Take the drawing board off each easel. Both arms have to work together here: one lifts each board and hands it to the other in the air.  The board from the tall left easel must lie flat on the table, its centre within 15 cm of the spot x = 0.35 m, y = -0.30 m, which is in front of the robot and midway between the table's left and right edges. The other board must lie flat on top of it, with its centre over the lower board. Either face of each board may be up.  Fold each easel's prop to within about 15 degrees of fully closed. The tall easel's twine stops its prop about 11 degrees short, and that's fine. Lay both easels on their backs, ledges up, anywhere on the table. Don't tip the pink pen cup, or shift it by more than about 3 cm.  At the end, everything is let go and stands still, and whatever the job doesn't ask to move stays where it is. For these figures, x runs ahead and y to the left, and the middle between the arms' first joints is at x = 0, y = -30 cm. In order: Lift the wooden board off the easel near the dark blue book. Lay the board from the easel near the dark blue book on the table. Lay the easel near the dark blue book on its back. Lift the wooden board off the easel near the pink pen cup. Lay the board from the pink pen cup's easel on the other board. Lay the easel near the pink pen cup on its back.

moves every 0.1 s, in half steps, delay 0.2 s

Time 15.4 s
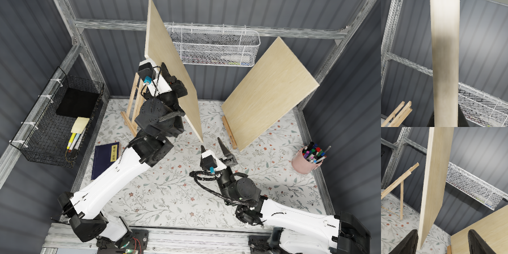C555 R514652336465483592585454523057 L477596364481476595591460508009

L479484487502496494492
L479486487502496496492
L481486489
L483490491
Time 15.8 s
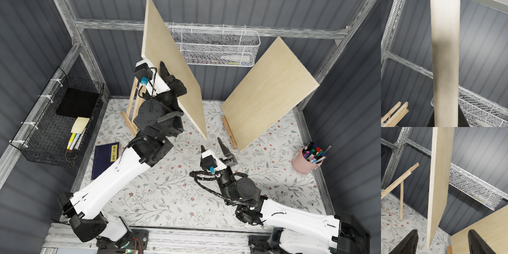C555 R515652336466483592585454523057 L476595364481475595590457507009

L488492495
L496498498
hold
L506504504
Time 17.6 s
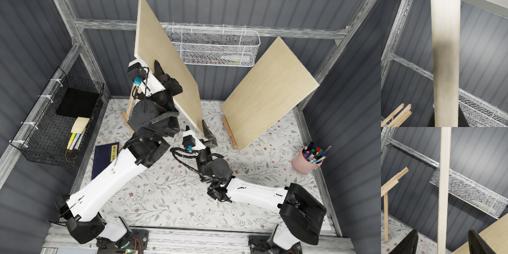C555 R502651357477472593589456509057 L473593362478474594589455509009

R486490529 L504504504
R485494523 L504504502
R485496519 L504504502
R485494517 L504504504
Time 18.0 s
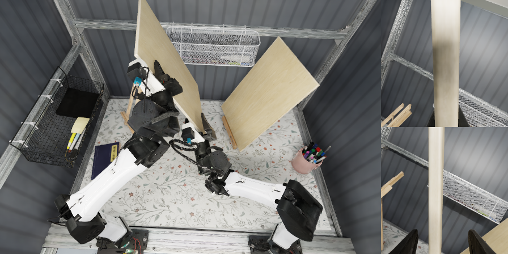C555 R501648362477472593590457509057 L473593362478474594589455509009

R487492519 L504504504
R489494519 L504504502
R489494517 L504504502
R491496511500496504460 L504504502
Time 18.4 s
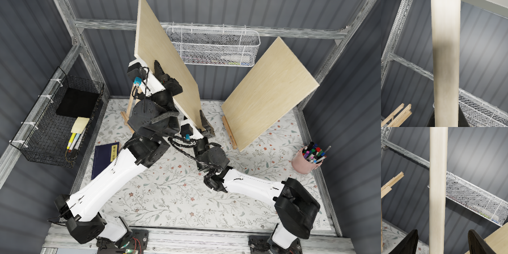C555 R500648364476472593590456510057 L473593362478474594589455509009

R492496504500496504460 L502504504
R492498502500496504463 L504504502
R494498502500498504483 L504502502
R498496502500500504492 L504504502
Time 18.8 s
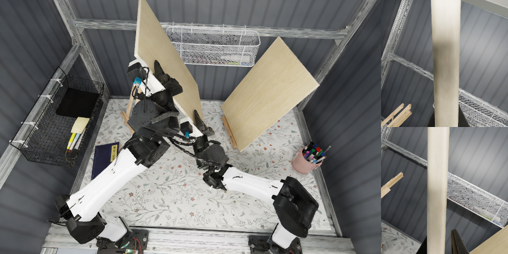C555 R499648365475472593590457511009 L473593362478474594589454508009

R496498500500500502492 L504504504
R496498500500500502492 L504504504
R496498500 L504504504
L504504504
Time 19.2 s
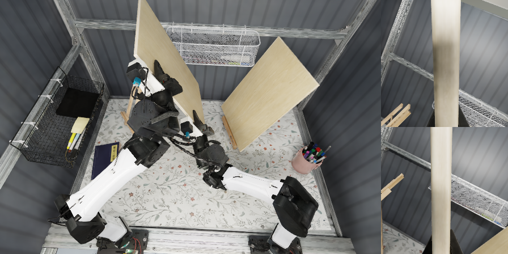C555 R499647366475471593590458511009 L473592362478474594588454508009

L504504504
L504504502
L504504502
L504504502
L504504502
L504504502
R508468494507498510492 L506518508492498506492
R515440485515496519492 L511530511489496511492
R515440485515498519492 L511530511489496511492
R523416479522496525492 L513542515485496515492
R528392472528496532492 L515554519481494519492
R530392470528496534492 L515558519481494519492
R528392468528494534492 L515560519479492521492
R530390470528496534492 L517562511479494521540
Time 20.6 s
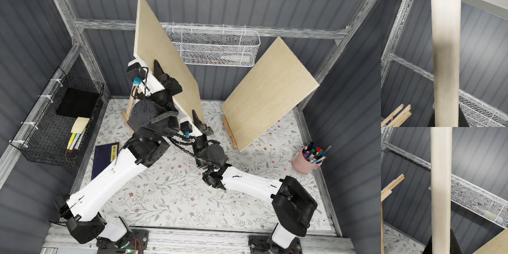C555 R498648366475471593590458511009 L473593362478474594589454508009

R532390470530496536492 L518564503479494521540
R528402472528496532492 L522566475479494521526
R526404472528496532492 L519572453475490522500
R528396470530496534492 L519570457476488526500
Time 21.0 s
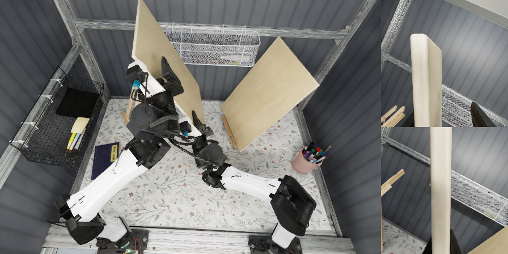C555 R498651367476475594589456511009 L474592360480470593587451502048

R526410472526496528492 L519570451476486526500
R523426477521496523492 L521576451474484528500
R523430477521496523492 L525582452472482530500
R530426472520494525492 L511590453470484530500
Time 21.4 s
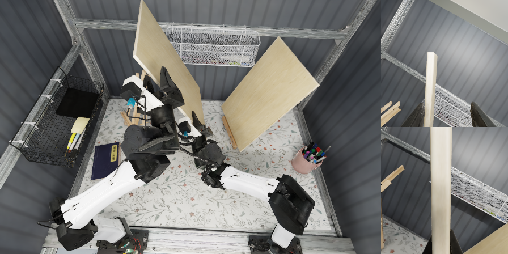C555 R498654368477478595588454511009 L477591347484465592584445494047

R538414468522492531492 L499598452470488528500
R544398463524492537492 L495598452470492526500
R551374457529490542492 L486610465469496522500
R552344459535490550492 L500600492468492528500
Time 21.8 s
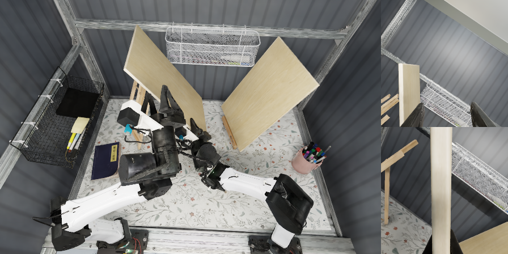C555 R497668368475493596580442516009 L475595334485463592579440488047

R550316459542492560492 L519592515466490538500
R546292461546492567492 L538578526465488544500
R544280461550494571492 L552580531463488550500
R546278461551494573492 L554580531463488552500
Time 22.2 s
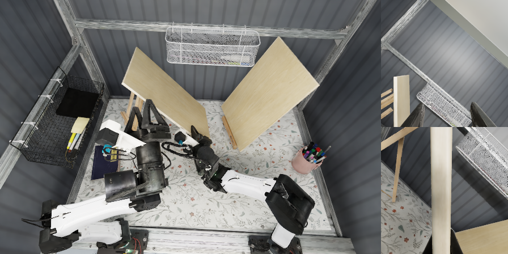C555 R498676368473502596574436522009 L468597329484462591573433485047

R546282463551494573492 L554580531463490552500
R544292463548496571492 L552574529465490550500
R542310467546498567492 L546560525469492544500
R536334474542498560492 L537546520476494538500
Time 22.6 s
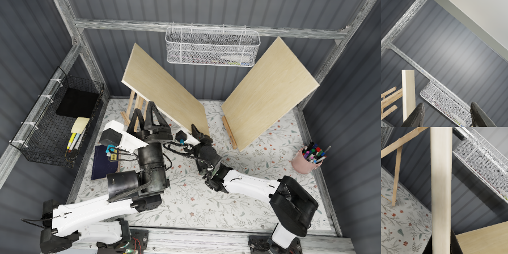C555 R499669366471497596577440521009 L470602331484466593577437490047

R540368473535498548492 L516558503484502525500
R545402475528498532492 L497572488491512513500
R537428480522498525492 L491556485494512504500
R535454480517496513492 L481550491500512492500
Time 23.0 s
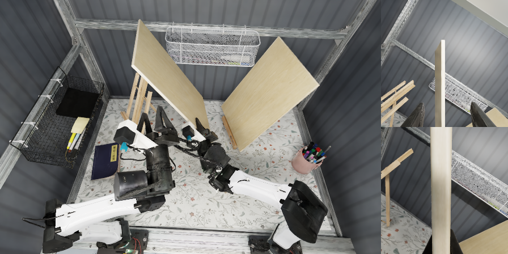C555 R503655364473485595585451517009 L473611332487472595584446496047

R531478482514494505492 L484556505501508486500
R531494482512494495492 L491582515501508486500
R519498487510494495492 L497560514501506488500
R517498487511492491492 L493552520505504486500
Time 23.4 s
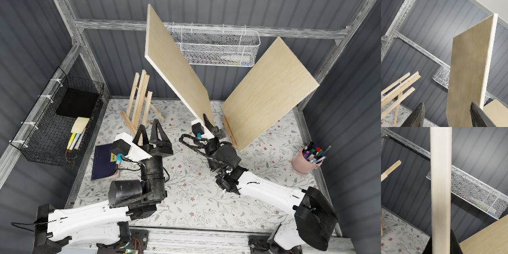C555 R510650362474481595587453515009 L469622331488474596581441494047

R515496487511492489492 L492552529505502484500
R519494485513492485492 L486564537507500484500
R513492485513492489492 L494546528507504486500
R513492483515492489492 L494546528507504484500
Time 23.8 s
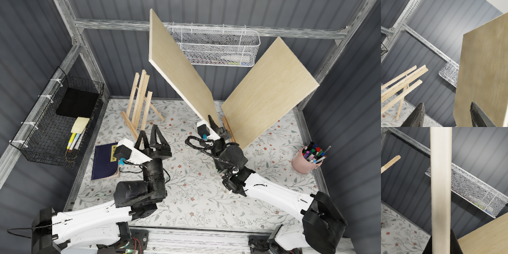C555 R514651362471483594584449517009 L466633335483475595577436497047

R513492481515492487492 L492550535507504484500
R515494479515492485492 L489564543505502484500
R509490483515494489492 L498548534503504488500
R511488481516494493492 L500550530503508486500
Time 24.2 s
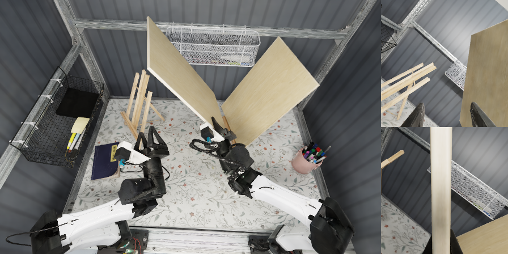C555 R517652360467486593579443520009 L462643340477475594572431499047

R513488477518494493492 L496556530503510486500
R516488471518494493492 L488574537503508486500
R513482477518496497492 L498556530501508490500
R512478475520498497492 L502556526501512486500
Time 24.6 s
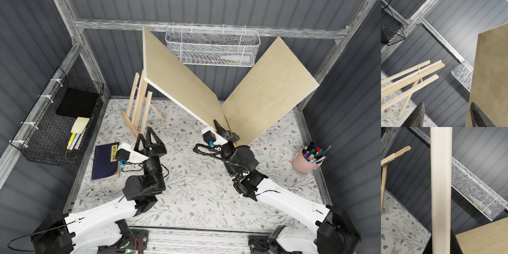C555 R519654357463488592575437522009 L458652345474476594568426500047

R512480473520498497492 L497558522501514484500
R518482469520498497492 L490576527499514482500
R514480475518498499492 L497560522497514486500
R513480477520498499492 L499560522497516484500
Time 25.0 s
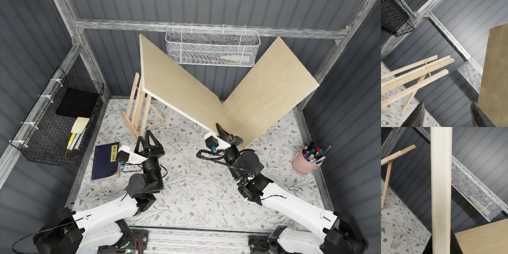C555 R521655354460489591571433523009 L455663348474478594564423500047

R513480477520498499492 L497564522495516482500
R514484473520498497492 L491586525491516485500
R513482479520498499492 L499570520491514487500
R513480481520498499492 L497568520489514485500
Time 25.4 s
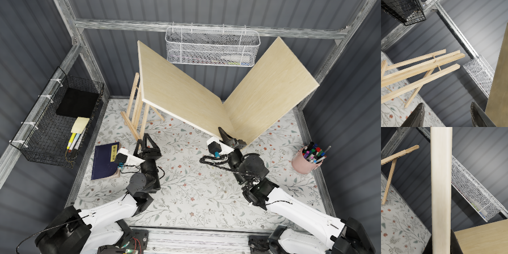C555 R523655350458489590568430524009 L452673351476482595558419499047

R513480481522500499492 L491568523489512483500
R515480479522500499492 L482586525485510483500
R511480481520500499492 L489576521485510487500
R511478483520500501492 L489572521485512483500
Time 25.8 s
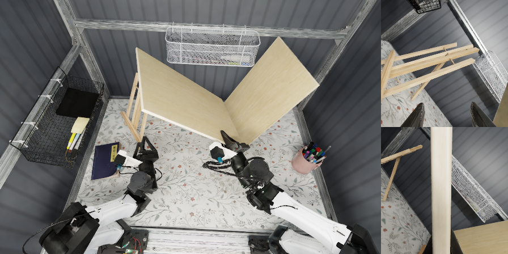C555 R525656347456489589564427523009 L449684354477488597554416502047

R513478483520500501492 L485568521487510479500
R517480481522500499492 L478586525481508477500
R513480485520500501492 L485572519483508481500
R513480483520500501492 L485568519485508479500
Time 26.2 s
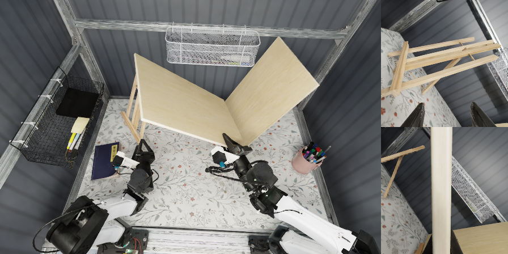C555 R527656344454489588561424522009 L444695357478497598548413508047

R511480483520500501492 L485566519485508477500
R511482481520500501492 L481572519483506477500
R509482487520500503492 L491550513489506481500
R507482490518502503492 L495540510491508483500
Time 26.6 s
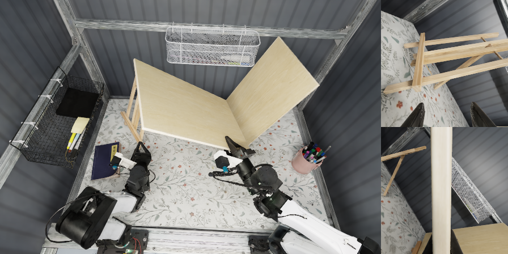C555 R529656342452488587558421521009 L440705360479507597542410516047

R507480490518502505492 L495534508493506482500
R509478489518502505492 L491532509491504485500
R509478489518502507492 L495530508493504484500
R507476492518500507492 L496526506493504486500
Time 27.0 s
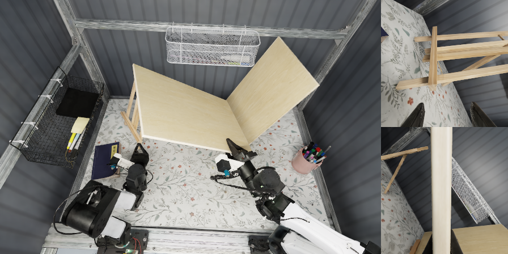C555 R530657340451488587556420520009 L438711361481513597537409519047

R506478494516500507492 L498524506493502488500
R504478494516502507492 L498518504495502490500
R504478494516502507492 L496518506495500490500
R504480494516502507492 L492522506495500490500
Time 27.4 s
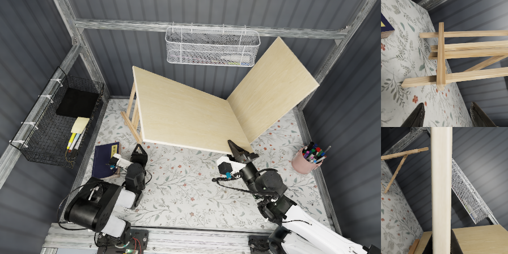C555 R531657339451487586556419520009 L438713362483516597534408521047

R506482496516502507492 L492518506495500488500
R504480496517502509492 L496510506497500490500
R502480496515502509492 L498502504500500492500
R500476498517502509492 L500502504500500494500
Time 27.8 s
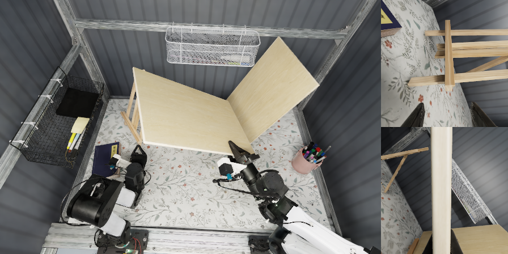C555 R531657338450487586555419520009 L437716362484519597532408523047

R502474498517502509492 L500502504500500494500
R502474500517502509492 L498502504500500494500
R502474500517502509492 L498502504500498494500
R502472498517502511492
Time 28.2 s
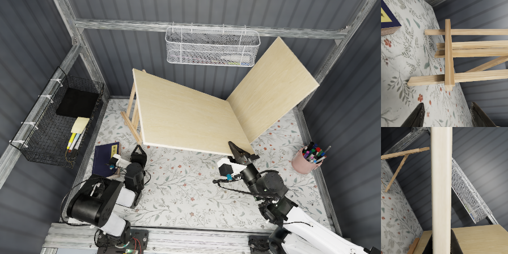C555 R531658338450488586554418520009 L437716362484519597531408523047

R502464498517502513492
R504456498517502515492
R506450498517502517492
R508446494519502519492
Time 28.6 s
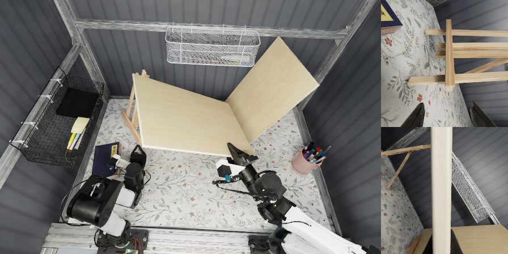C555 R530661339450490586551417521009 L437716362484519597529407523047

R510442493519500519492
R509442491519500519492
R509442491519500519492
R509442491519500519492
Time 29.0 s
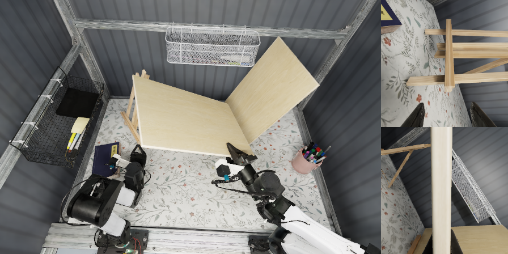C555 R530662339450491586551417521009 L437716363484519597529407523047

R509442491519500519492
R509442491519500519492
R509442491519500519492 L492496529500504500500
R509442491519500519492 L483494557500508498500
R509442491519502519492 L484494563500510498500
R509444491519502519492 L496504562498512500500
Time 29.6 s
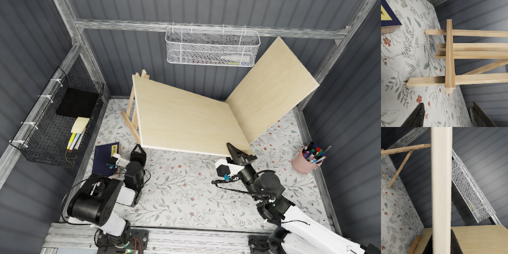C555 R530662339450491586551417521009 L435716367483519597528407523047

R509444491519500519492 L506514558496514502500
R509444491519500519492 L507514542496510502460
R507444492517500519492 L505508522498508502460
R507444492517500519492 L506502504500506502474
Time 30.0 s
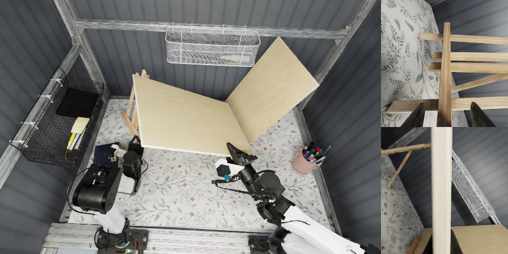C555 R530661339450490586552417520009 L433717377486520597527407523026

R507444492517500519492 L504502500500506502485
R507446492517500517492 L504502500500504502485
R507446492517500517492 L504502500500504502485
R507446492517500517492 L504466500
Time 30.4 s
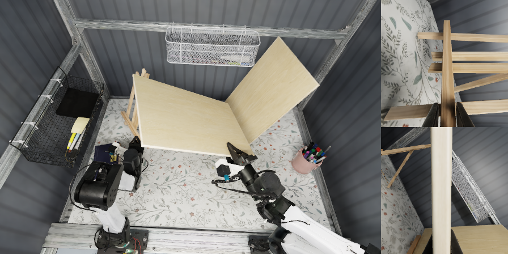C555 R530661339450490586552417520009 L433717377486520597528407523016

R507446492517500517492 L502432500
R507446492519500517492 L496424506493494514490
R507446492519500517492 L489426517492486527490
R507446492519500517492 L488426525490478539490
